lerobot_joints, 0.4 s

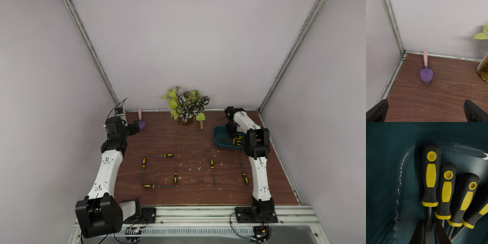R joints 5 142 123 -73 10 94, 473 -284 19, -1 -17 -99, -100 -3 2, 15. L joints 8 71 59 -13 0 0, 400 365 275, 89 13 -44, 14 -99 1, 93. Camera -126 50 897, 65 1 -76, 0 -100 -2
{"right_j1.pos": 5.4, "right_j2.pos": 141.6, "right_j3.pos": 123.0, "right_j4.pos": -73.2, "right_j5.pos": 10.2, "right_j6.pos": 94.4, "right_grip.pos": 16, "left_j1.pos": 8.2, "left_j2.pos": 70.7, "left_j3.pos": 58.7, "left_j4.pos": -13.4, "left_j5.pos": 0.4, "left_j6.pos": 0.3, "left_grip.pos": 100}

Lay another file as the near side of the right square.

{"right_j1.pos": 5.1, "right_j2.pos": 141.8, "right_j3.pos": 122.2, "right_j4.pos": -71.8, "right_j5.pos": 10.3, "right_j6.pos": 94.4, "right_grip.pos": 15, "left_j1.pos": 8.2, "left_j2.pos": 70.7, "left_j3.pos": 58.7, "left_j4.pos": -13.4, "left_j5.pos": 0.4, "left_j6.pos": 0.3, "left_grip.pos": 100}
